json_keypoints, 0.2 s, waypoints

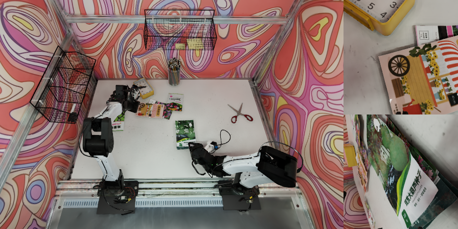R 206 -71 54, 76 38 -53, -47 -23 -85, 30. L 457 246 89, 56 -25 -79, -38 -92 3, 0. Camera -192 39 985, 54 -1 -84, -1 -100 0
{"right": {"points": [114.2, -115.9, 116.6, 217.6, -65.0, 74.9, 193.9, -76.4, 32.3]}, "left": {"points": [390.7, 276.6, 184.2, 453.7, 237.0, 89.4, 461.3, 255.5, 88.9]}}

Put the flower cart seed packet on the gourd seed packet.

{"right": {"points": [95.8, -124.0, 124.7, 196.7, -73.9, 76.3, 171.1, -87.4, 35.1]}, "left": {"points": [390.7, 276.5, 184.2, 453.7, 237.0, 89.5, 461.3, 255.5, 88.9]}}
